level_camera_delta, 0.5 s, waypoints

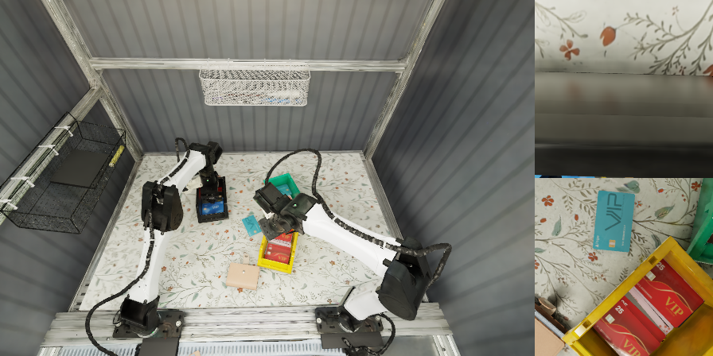R 15 701 376, -21 91 36, 86 -1 52, 0. L -230 820 589, -2 100 -2, -17 2 99, 71. Camera 871, 0 77 64, 100 0 0

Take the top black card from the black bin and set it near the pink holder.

R500500500 L500527503499501497501
